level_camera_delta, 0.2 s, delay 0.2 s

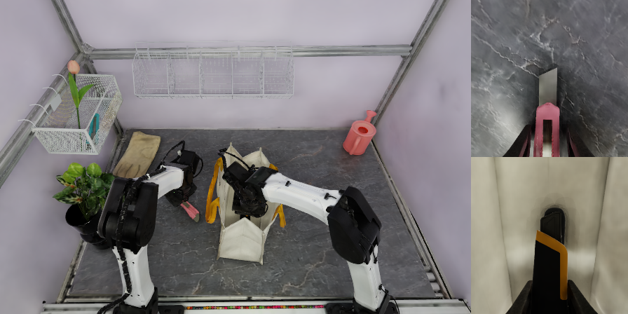R 34 801 424, -11 97 21, 98 13 -11, 34. L -213 851 505, -27 93 25, 68 0 74, 36. Camera 866, 0 77 63, 100 0 0

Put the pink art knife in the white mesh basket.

R501475499502500502518 L498501496498500500464
